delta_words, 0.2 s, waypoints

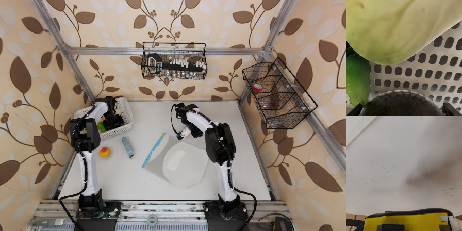R 146 796 525, 44 88 20, -42 0 91, 69. L -380 849 578, 1 100 1, 85 -1 53, 73. Camera 882, 0 78 63, 100 1 0

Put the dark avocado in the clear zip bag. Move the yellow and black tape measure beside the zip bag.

R left 36 down 2 away 25 ccw 7 tipleft 1 close 5 L right 0 close 4
